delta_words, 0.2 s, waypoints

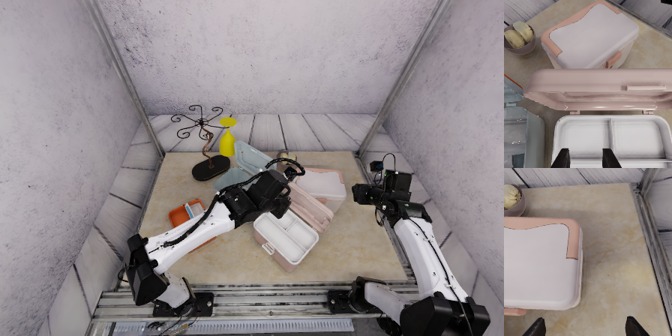R 420 655 457, 4 65 76, 100 0 -5, 61. L 111 609 388, 54 65 53, 70 0 -71, 23. Camera 900, 1 76 65, 100 -1 0

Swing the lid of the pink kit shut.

R right 0 tipaway 0 open 1 L right 15 up 21 away 32 cw 1 close 3
